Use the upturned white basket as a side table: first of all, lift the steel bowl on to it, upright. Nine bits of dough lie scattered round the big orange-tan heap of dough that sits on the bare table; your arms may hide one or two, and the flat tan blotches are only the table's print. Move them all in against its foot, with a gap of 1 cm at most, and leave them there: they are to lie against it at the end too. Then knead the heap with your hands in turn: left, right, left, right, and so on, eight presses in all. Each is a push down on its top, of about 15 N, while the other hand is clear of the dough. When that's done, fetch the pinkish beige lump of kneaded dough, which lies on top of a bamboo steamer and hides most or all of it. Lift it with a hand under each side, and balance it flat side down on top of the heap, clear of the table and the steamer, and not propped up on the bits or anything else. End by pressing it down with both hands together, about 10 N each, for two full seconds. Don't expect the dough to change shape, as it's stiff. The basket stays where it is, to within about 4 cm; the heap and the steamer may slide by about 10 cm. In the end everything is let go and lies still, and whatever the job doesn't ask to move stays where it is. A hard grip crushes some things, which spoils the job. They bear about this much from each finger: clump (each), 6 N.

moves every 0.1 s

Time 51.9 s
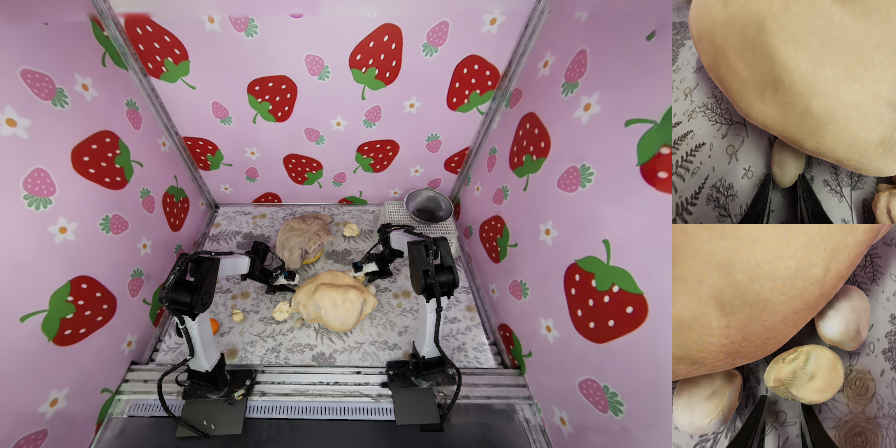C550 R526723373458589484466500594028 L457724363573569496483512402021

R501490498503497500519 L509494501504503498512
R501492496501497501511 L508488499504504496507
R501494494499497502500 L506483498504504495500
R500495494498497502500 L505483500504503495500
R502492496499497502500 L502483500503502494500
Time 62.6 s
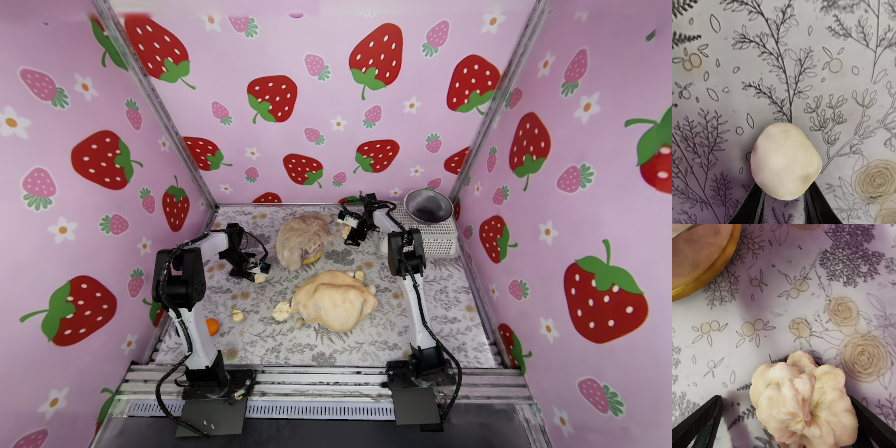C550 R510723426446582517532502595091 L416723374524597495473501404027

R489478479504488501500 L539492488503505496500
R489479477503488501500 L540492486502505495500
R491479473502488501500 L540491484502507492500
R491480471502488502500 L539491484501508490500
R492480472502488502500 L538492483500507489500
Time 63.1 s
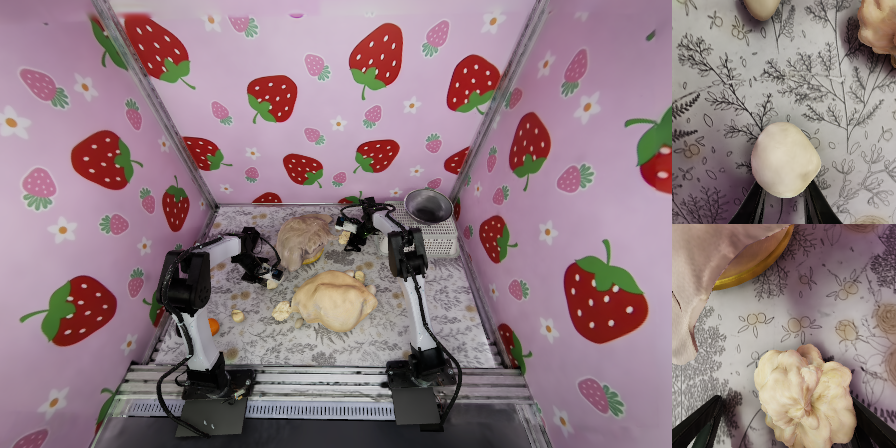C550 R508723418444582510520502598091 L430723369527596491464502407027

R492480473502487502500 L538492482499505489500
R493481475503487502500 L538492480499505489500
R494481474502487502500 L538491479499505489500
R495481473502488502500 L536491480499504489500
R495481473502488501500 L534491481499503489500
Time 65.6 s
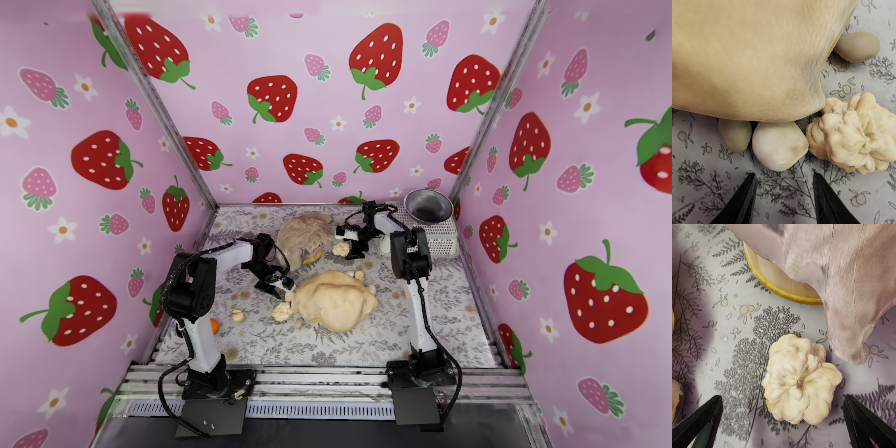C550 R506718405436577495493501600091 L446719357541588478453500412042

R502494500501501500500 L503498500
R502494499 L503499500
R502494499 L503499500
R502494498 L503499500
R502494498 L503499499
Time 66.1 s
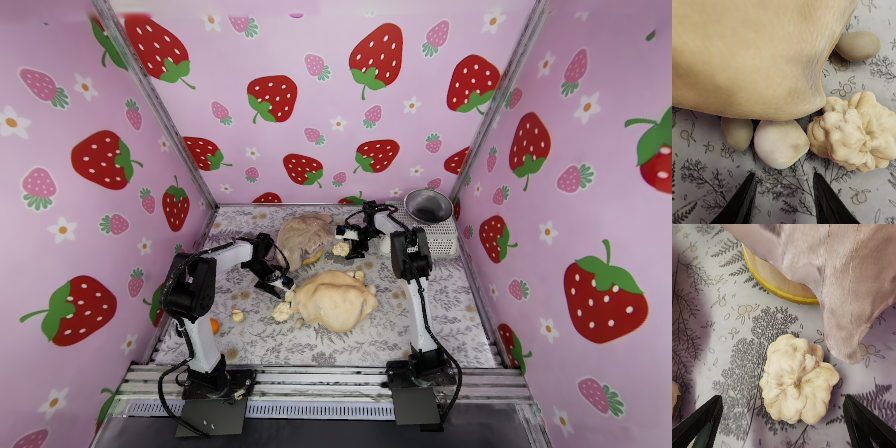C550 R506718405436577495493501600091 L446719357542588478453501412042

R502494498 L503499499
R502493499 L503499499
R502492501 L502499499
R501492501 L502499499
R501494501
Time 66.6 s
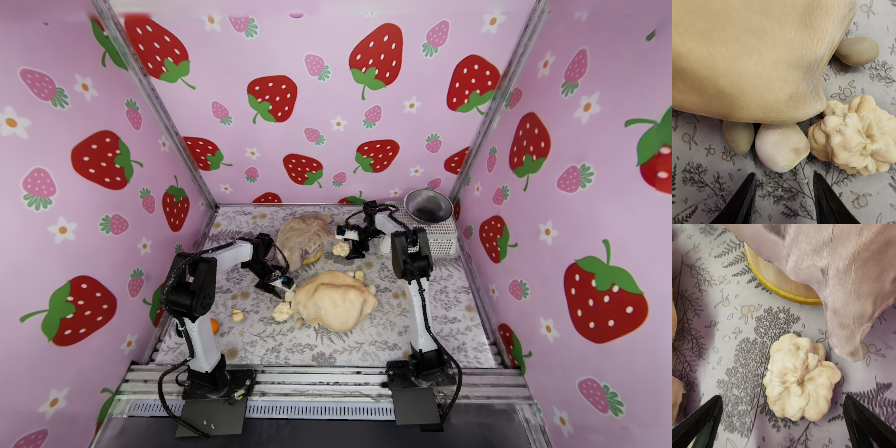C550 R506717405436577495493500600091 L447719357543587478453501412042

R501497500
hold
R501502499
R501502500
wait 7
R501491502500500503500 L497487502498499496500
R503480503499500506500 L494475503496499492500
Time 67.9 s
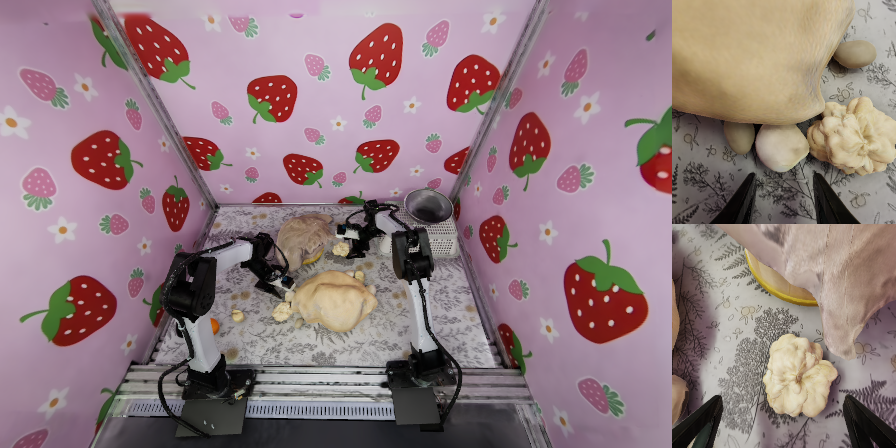C550 R507716405436577496494501600091 L447717357545586477454501411042

R500476513500503507500 L482475499497499496500
R495475522501506509500 L472482490498498502500
R488486529500510507500 L464491479500499510500
R484499533498513505500 L459493476503499515500
R482510537497515504500 L453495476505499519500
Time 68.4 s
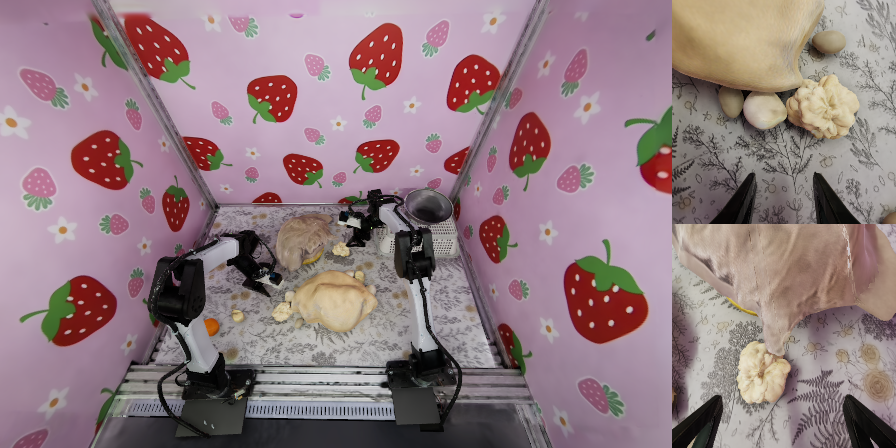C550 R507707415433574506506497600091 L437712355543588479458498409042

R482518540497517502500 L450498479506499521500
R485518528497512501460 L448501479505499522482
R488514517498507500460 L448501480505499523482
R492510509500504500460 L448501480505499523489
R495508507501502500460 L447501480505499523500
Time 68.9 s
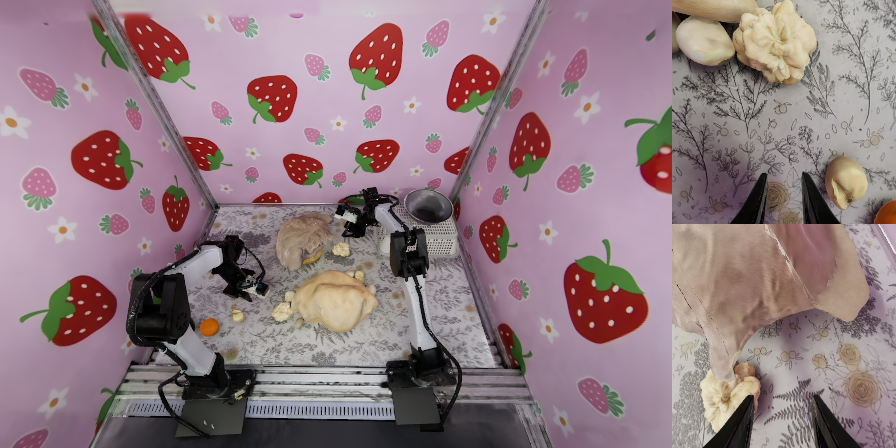C550 R504710422433573512518501598034 L420711348523596485462494408025

R495509506501501500463 L450501481504500522500
R495509504501500500483 L454501484504500521500
R495509503 L461500487504501518500
R496508501 L471500491503501514500
R498506501 L475500493503501512500
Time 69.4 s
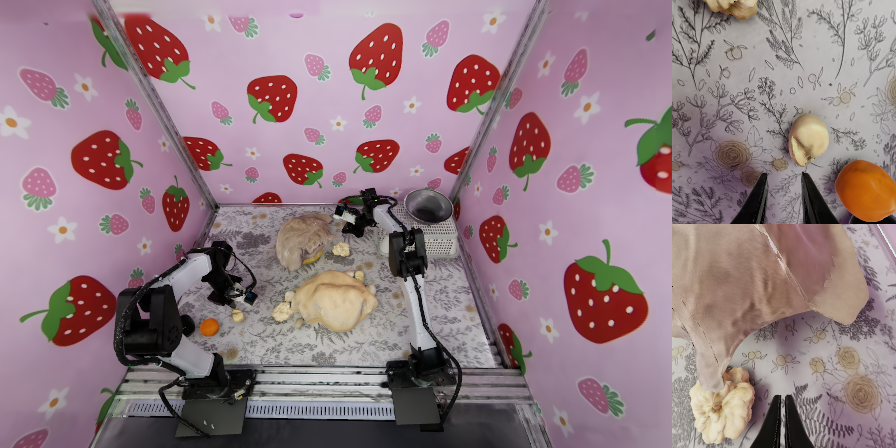C550 R503712423433573513519500598004 L407711343507599487465490407025

R500502500 L478501494503501511500
L478501493503501511500
L480499493503501510500
L481499494503501510500
L482499495503501509500
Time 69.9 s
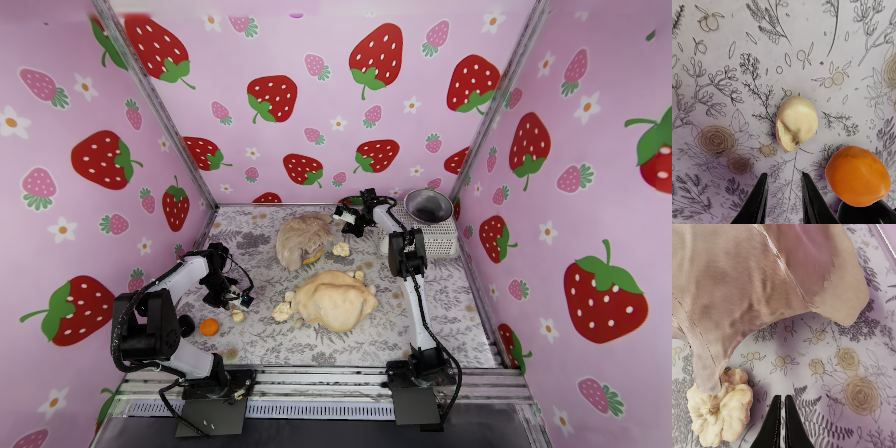C550 R503712424433573513519500598004 L403711342499599488466489407025

L482500494503501509500
L483500494503501509500
L486500495503501507500
L489499497502501506500
L490499498502501505500
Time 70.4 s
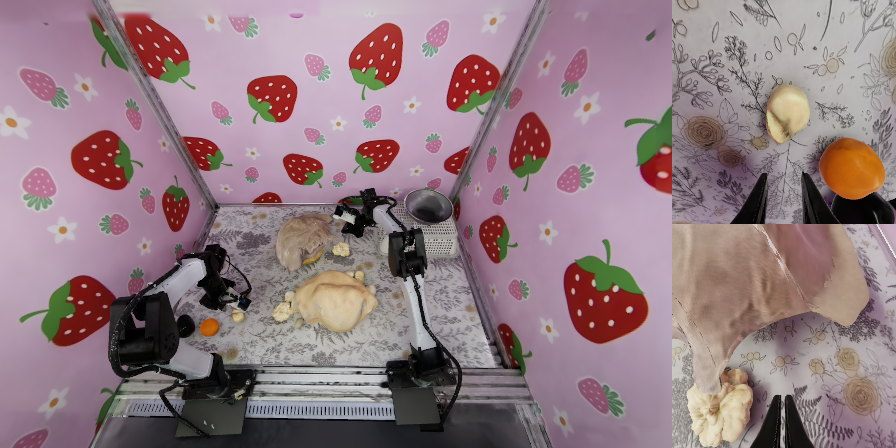C550 R503712424433573513519500598004 L400711341496599489466488407025

L491499498502501505500
L492499498502500505500
L492499498502500505500
L494500498502500504500
L496500499501500503500
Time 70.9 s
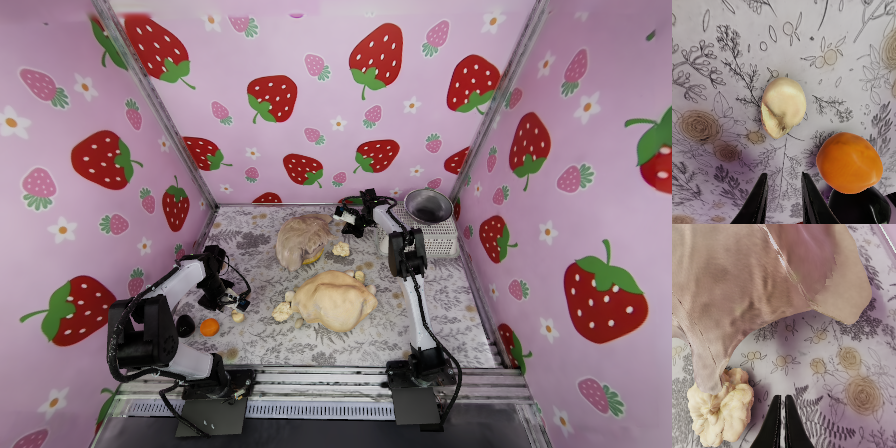C550 R503712423433573513519500598004 L398711340492599491466489407025

L498500500
hold
hold
hold
hold
L500511503502499504500
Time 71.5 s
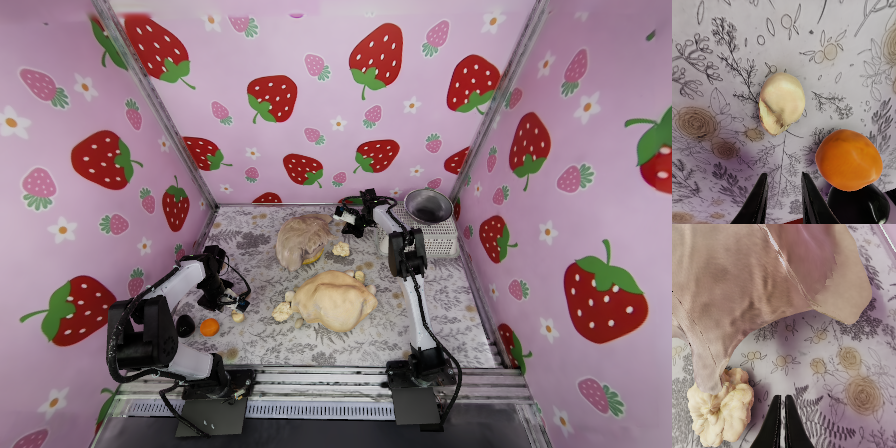C550 R503712423433573513519500598004 L398711340491599491466489407025

L499521507504499508500
L499527505505499510500
L500527506505500510500
L500524504504499509500
L500521503502499508500
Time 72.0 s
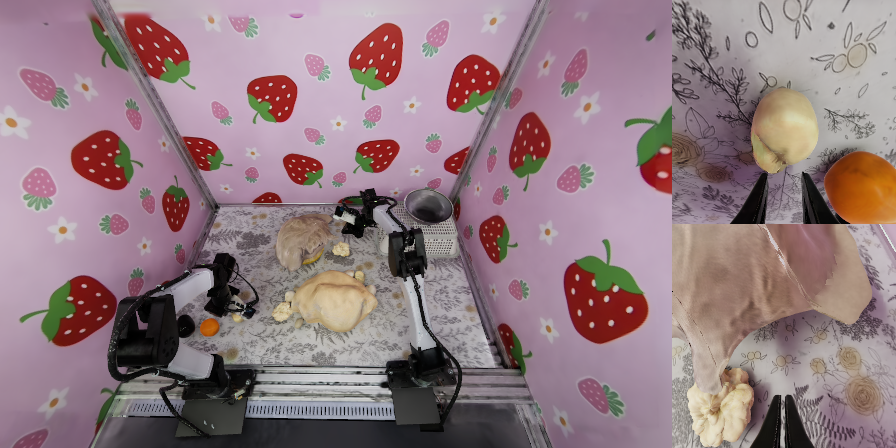C550 R503712423433573513519500598004 L398720340481598495466489407025

L508514499502498503500
L516508495501498500500
L523504489499499495500
L528502484497499491500
L533501480496499485500
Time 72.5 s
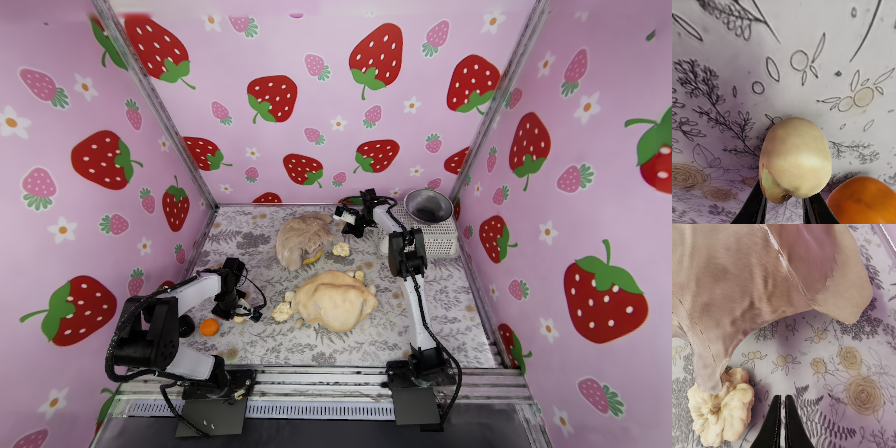C550 R503712423433573513519500598004 L404722338481598497465491407025

L538502476495499481500
L541501474494499478500
L542500474494498478500
L543500477495497477500
L544500481497496476500
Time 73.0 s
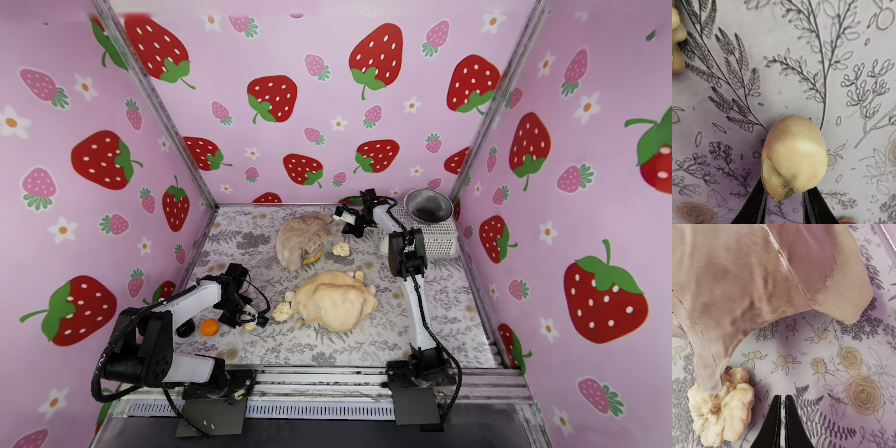C550 R503712423433573513519500598004 L416722331502600495464497407025

L543499480496495476500
L544498481496495476500
L543496481495496475500
L543494482495497475500
L541495483492498475500
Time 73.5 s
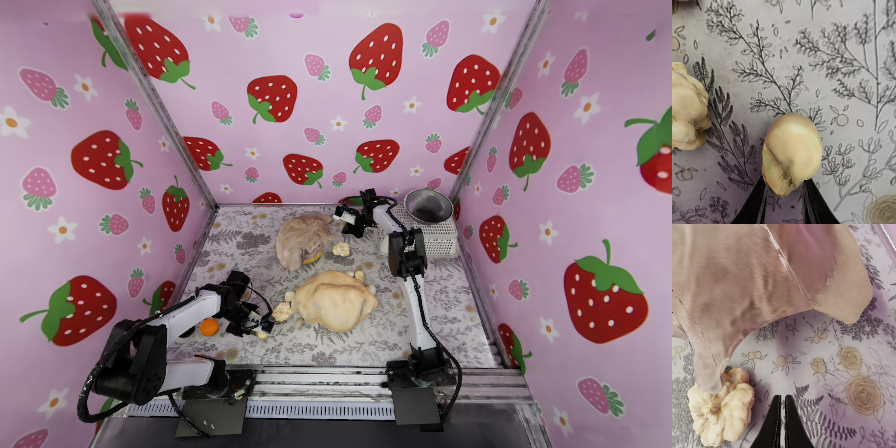C550 R503712423433573513519500598004 L428722324526596493468502405025

L541496484490500475500
R500506498498500500500 L540497486490499475500
R500513496497500500500 L541497487490499475500
R501518497 L542496487491497474500
R501522499499499500500 L543495487491497474500
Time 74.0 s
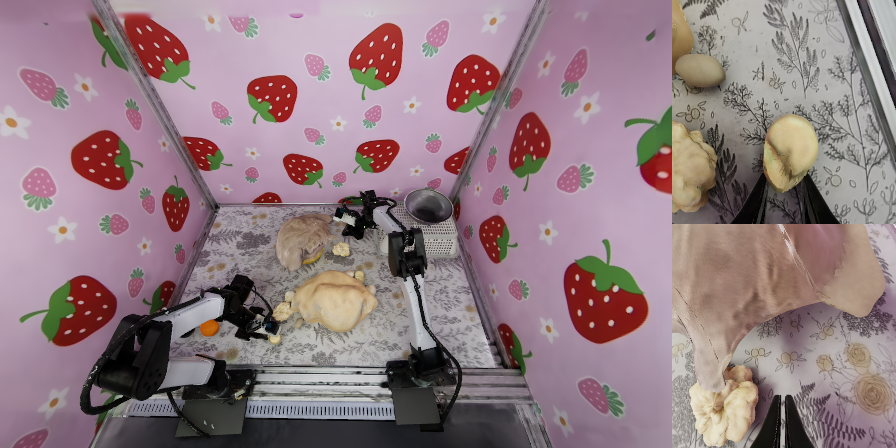C550 R503714422434574511519502598004 L439722320548587486469502405025

R500523502 L540495489491495475500
R500526503 L538495491491495476500
R499528502 L534495494492494479500
R498528501499500501500 L532495496494494481500
R496513503502500501500 L529493499496494483500
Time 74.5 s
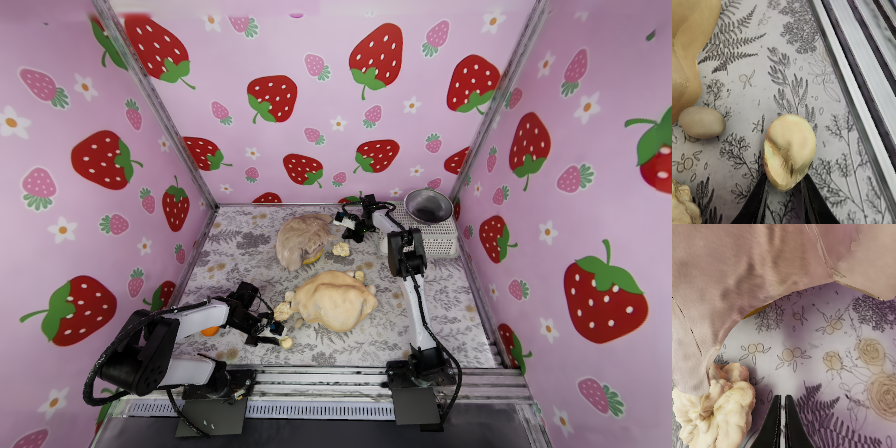C550 R503720422434574511518502598004 L449723316564575484475500403025

R494497504505500502500 L527492503498493485500
R494495502505500502500 L523493505500491489500
R495493500505500502500 L521494507501489493500
R493488497505500502500 L522493508501488494500
R492484496505500502500 L522492510501487495500
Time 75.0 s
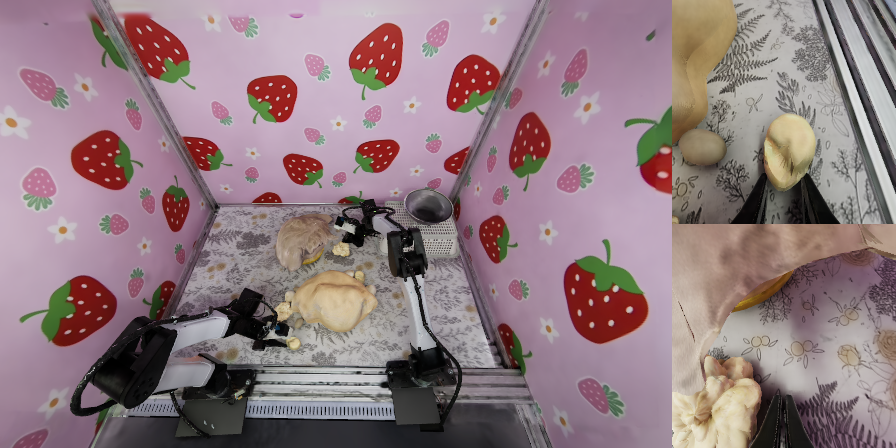C550 R503723419434574511518502598004 L456723315570570490486500401025

R490484494505500502500 L521493511502487495500
R490485494505501502500 L521492512502486495500
R491485493505501502500 L521492513503486495500
R491486492504501502500 L521491514503485495500
R490487491504501501500 L521491515503484495500
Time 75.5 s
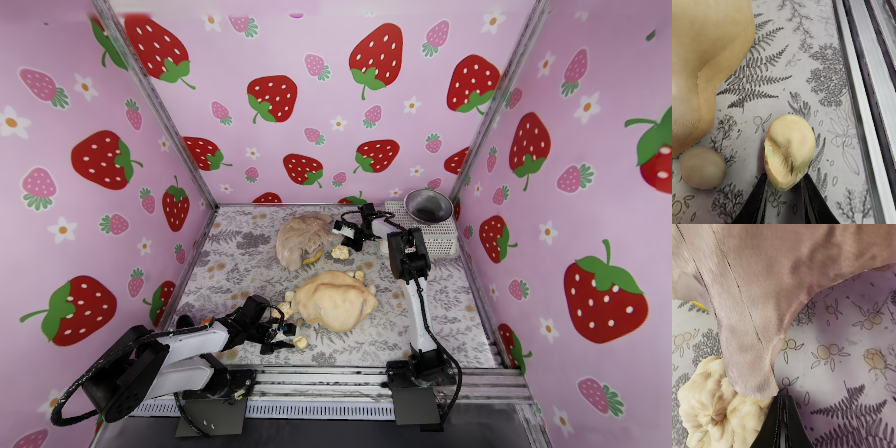C550 R502723413433573511518501598004 L461723315572570500499500400025

R490487490504501501500 L522490516503483495500
R490488489504501501500 L521491516503482495500
R490489489504501501500 L521493515502482496500
R491490489503501501500 L521491516503481495500
R491491488503501501500 L522490517503481494500
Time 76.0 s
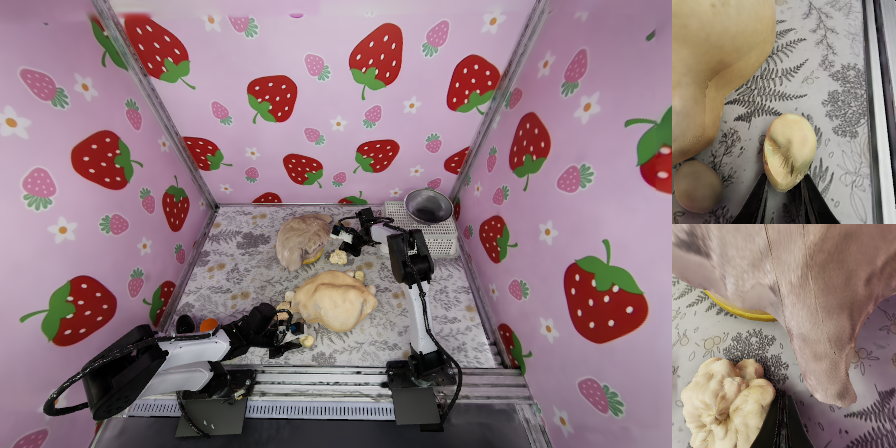C550 R500722407433573512518500598004 L467724315570571511516500401025

R491491488 L526485519504481492500
R491492487 L529481522504481491500
R491492488 L529481521504481491500
R491492489 L529481521504481491500
R492493491 L531482521503481491500
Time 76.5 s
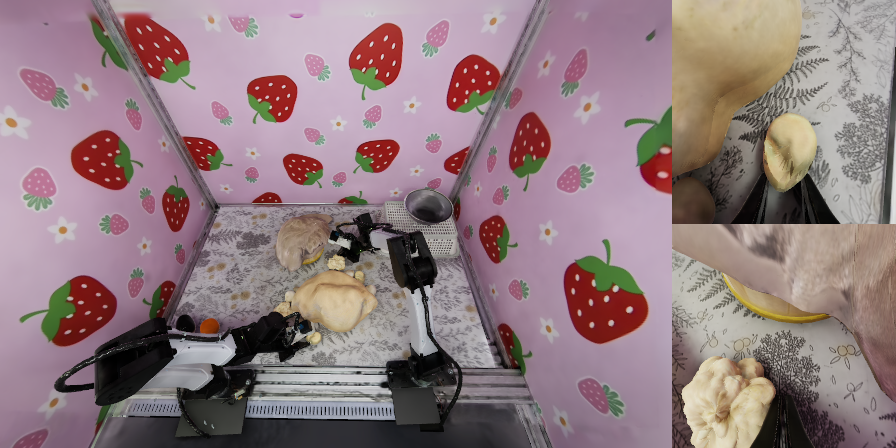C550 R498722400433573512518500598004 L473724316567571524533500406025

R492493492 L531482520503481491500
R493493492 L531483520503482491500
R493493491 L529484518503483492500
R493494493501500500500 L529484517502485492500
R494495496 L530485515502487492500
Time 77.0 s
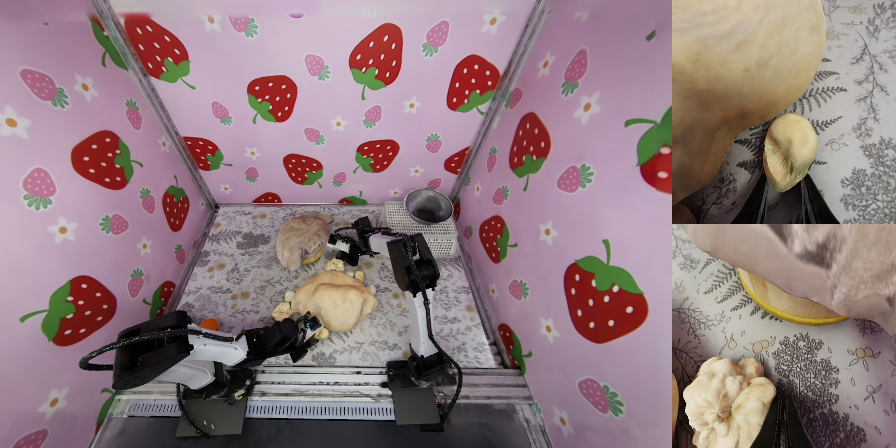C550 R497722396433573513518499598004 L479724318562571534548500412025

R495494499 L526485512502492492500
R496494499 L523485509502496492500
R497498499499500500500 L518485508502498492519
R499503500497500500500 L515485506502499492519
R499504500496499500500 L511486505503499493511
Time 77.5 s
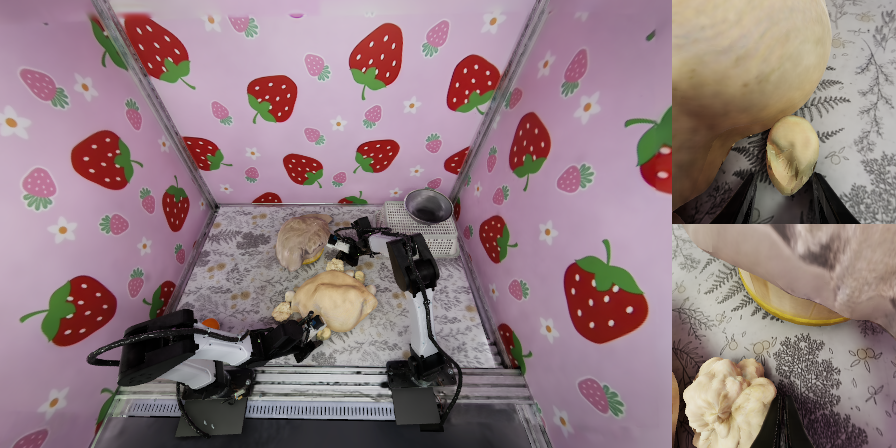C550 R497722396433573512518499598004 L481724319561571536551500414043

R500505500495499501500 L508486503502499494500
R500503503497499501500 L505486502503499494500
R498502506 L502486502503498494500
R497499508499500501500 L499488502503498495500
R498498510 L499489502503499495500
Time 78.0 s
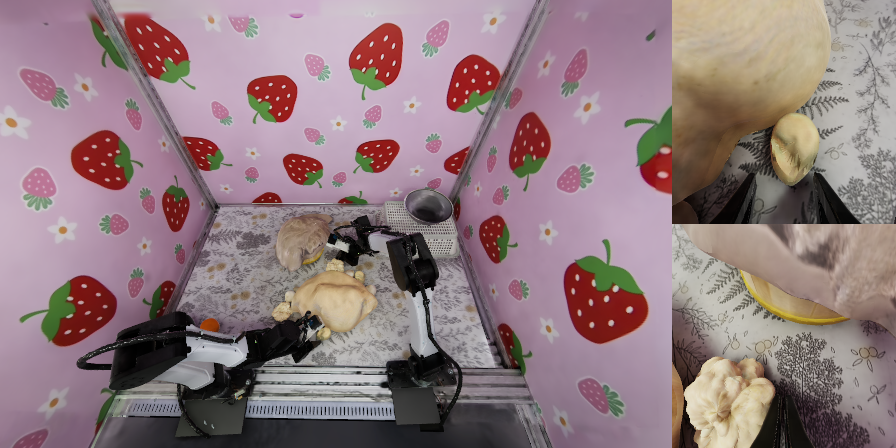C550 R497721396434574511518502598004 L480722318562569537552500415043

R498496512501501501500 L499488501504499495500
R499498511 L501489502504499495500
R499500510 L504490502503499495500
R499501509 L507490503502500495500
R499501509 L508490503502500495500
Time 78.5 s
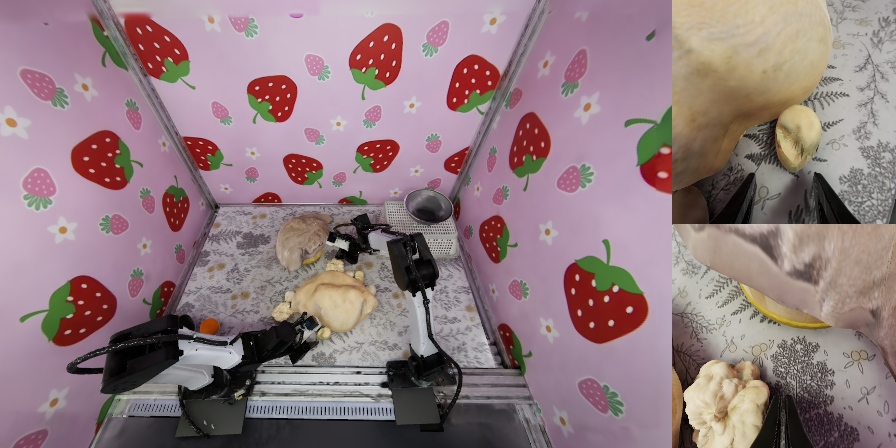C550 R496720397433574511518501598004 L478722318562569538552500415043

R499501509 L508490503502500496500
R499502508 L508490502502500495500
R499502507 L508491503502500495500
R499502503 L508491503502500496500
L507492502502500496500
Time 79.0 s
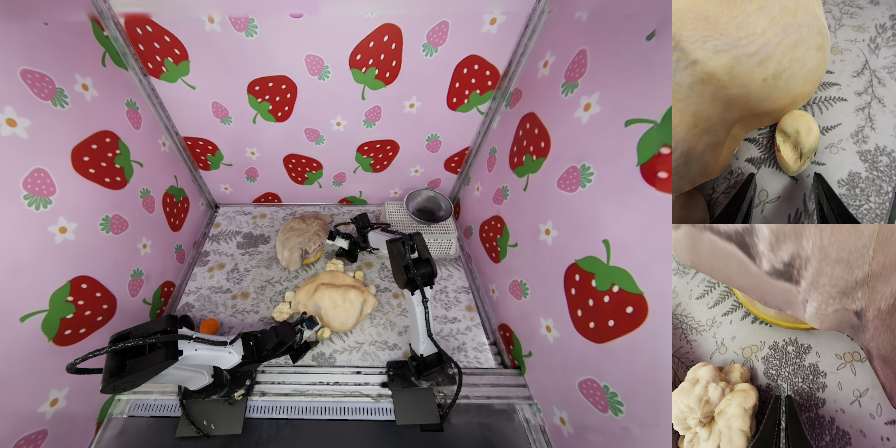C550 R496721399433574512518501598004 L479721318563567539552500415043

L505494502
L504495502
L503497502
L501498501
hold
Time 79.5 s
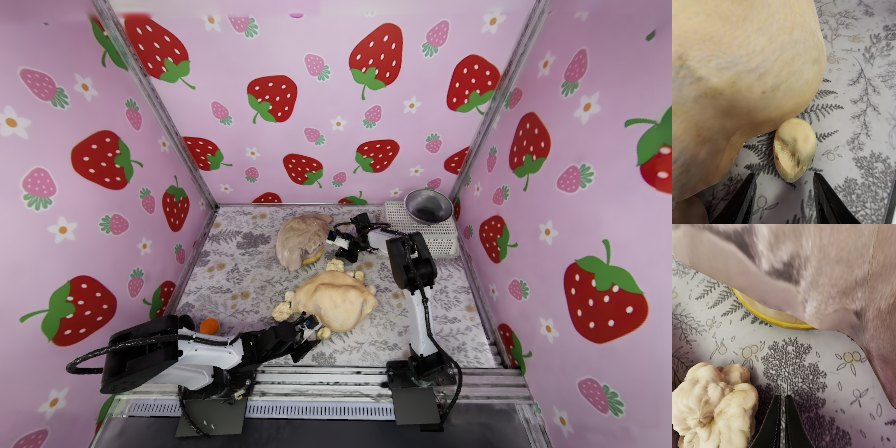C550 R496721399433574512518501598004 L480720319565565540552500415043

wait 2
R506489501 L498487499502500496500
R513478501 L495475497505500492500
R518470495500502500500 L494472501498498492500
R520464488499503500500 L489483505489496497500
R516461474496507499500 L489497509479495504500
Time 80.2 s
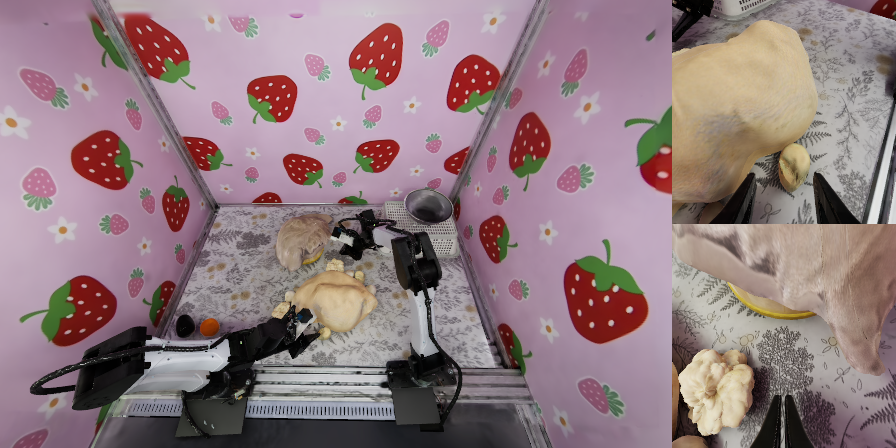C550 R501715400434574513522503597004 L480707322571556543555494417043

R513464462493511499500 L493499510473495505500
R512473455489514498500 L496498507471495505500
R514479455488517496500 L494500504469495506500
R513481456488518495500 L493504502468495508464
R513482456488519495500 L492505501468494509464
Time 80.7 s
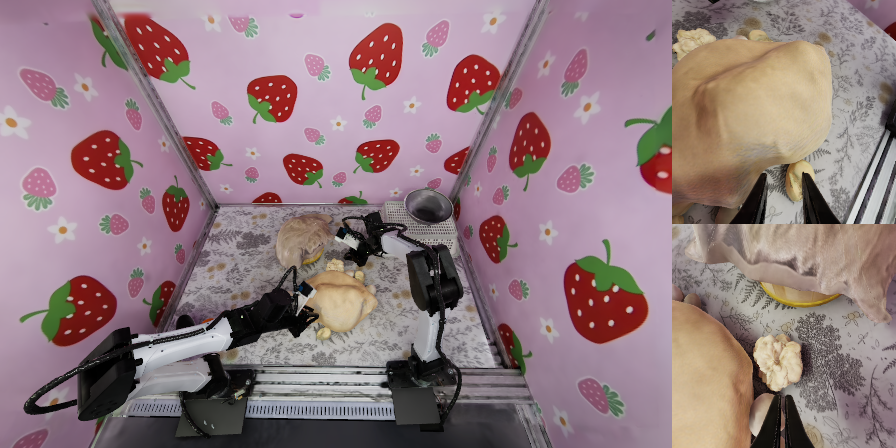C550 R505705385436576515538514591004 L480700330566567534564473428015

R514482457488520495500 L492504501468493509482
R515483457488521495500 L492503501468491510500
R516484456488521495500 L491502502469490511500
R516485455488521495500 L490501501469489511500
R517486455488521495500 L489501501470487512500
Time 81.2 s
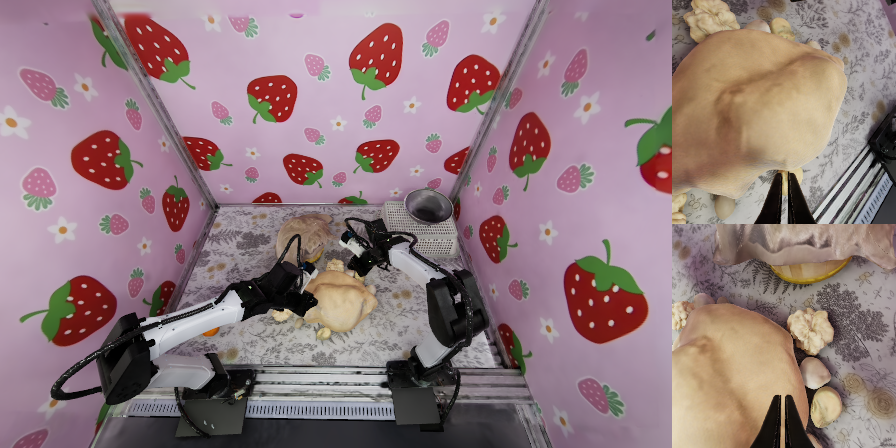C550 R508696370442579518557524578004 L481694337558579522575459448004

R517488455487521495500 L488501501470486513500
R518489455487522495500 L488500501471485514500
R518490455487522495500 L486500501472484515500
R519492457488521495500 L485500500474483515500
R518495462489519495500 L485502497476484514500
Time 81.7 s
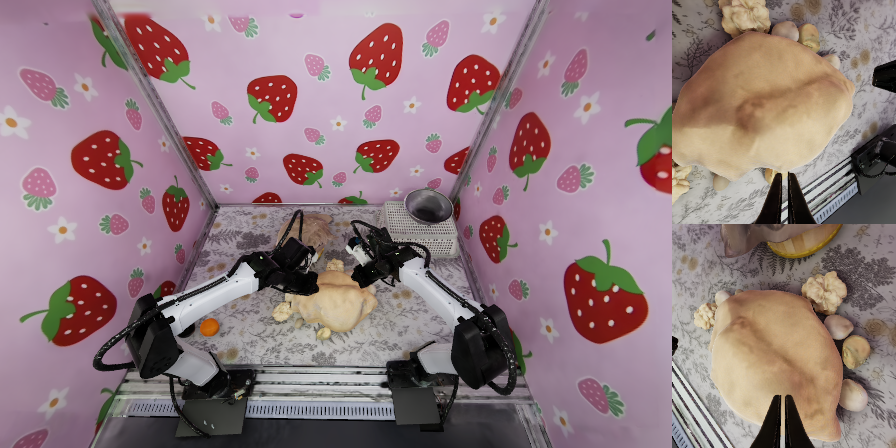C550 R511688355447582520573533560004 L482687345546588513587458473004

R517498467490517495500 L484504495479486514500
R515503477493513495500 L484508492483490512500
R514504480494511495500 L484509492485491511500
R513504482495509495500 L484509493487492511500
R512502483496508495500 L486507496488492510500
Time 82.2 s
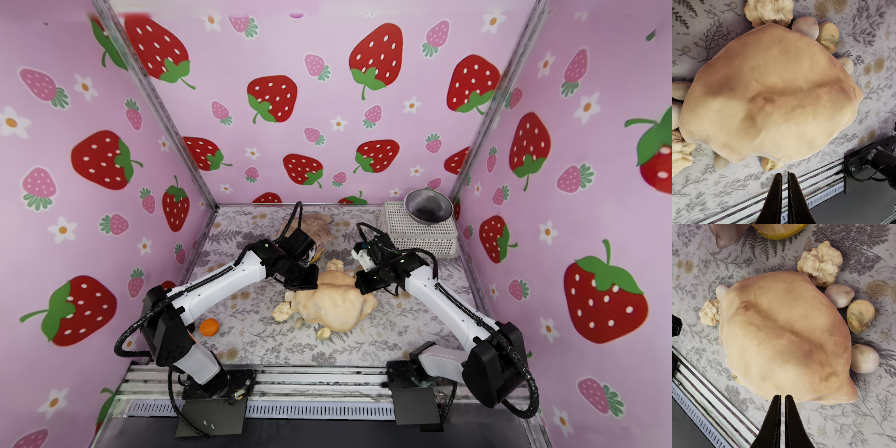C550 R513686348451585519581536546004 L481685346538592507592463488004

R512502484498507495500 L488507497489493510500
R511501486499507496500 L487507496489493509500
R511501487499506496500 L487508496490494509500
R511502487499506496500 L487508495490494509500
R511503488499505496500 L487508495490494509500
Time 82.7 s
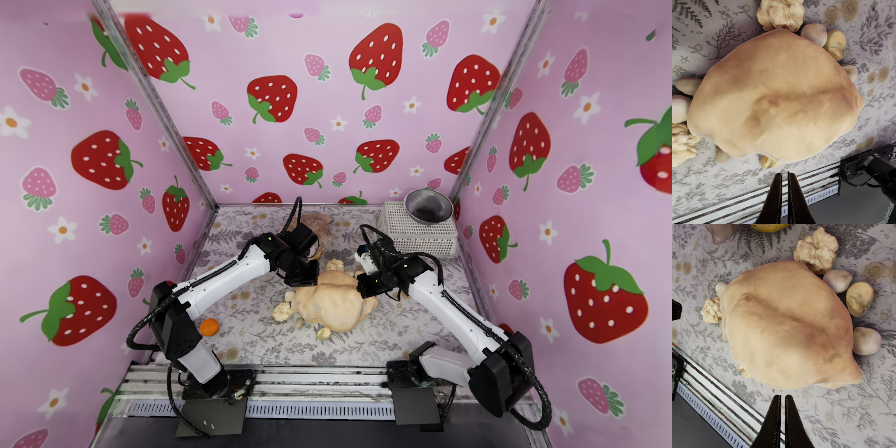C550 R515684344453586520584537540004 L481684348534594506594466495004

R509504491499504496500 L488509494491495508500
R509505494500503496500 L488510493491497507500
R508506495501502496500 L488511492492498506500
R507505496502501496500 L489510493492498506500
R507505497502501496500 L490510493493498506500
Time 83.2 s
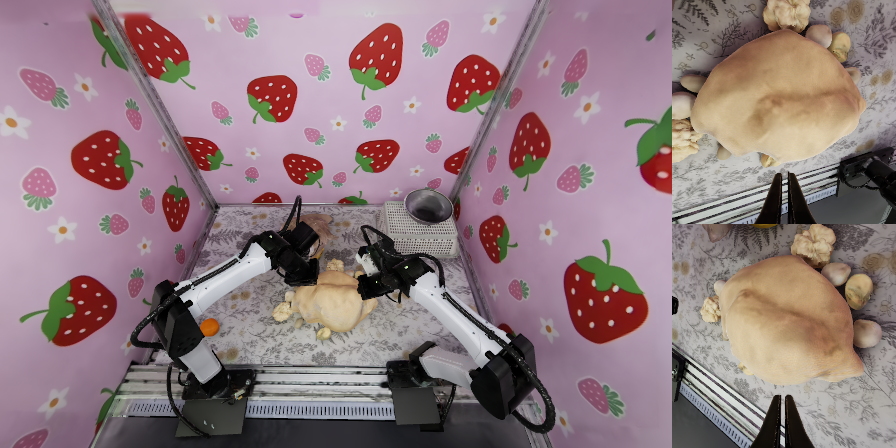C550 R515684342454587519585537537004 L481684348532594505595468498004

R508505497502501496500 L490510493493498506500
R507504498501501497500 L491509493494499505500
R504503498 L493505495495499503500
R502502499 L496502496497500502500
L499500498
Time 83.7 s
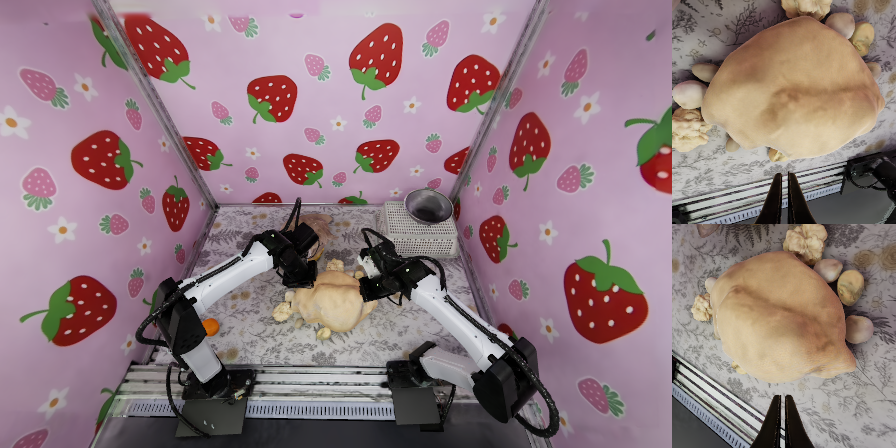C550 R517685342457588521587534537004 L478686347528596500596472501004

hold
hold
hold
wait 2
L510508499500500501500
L519516500500500504500
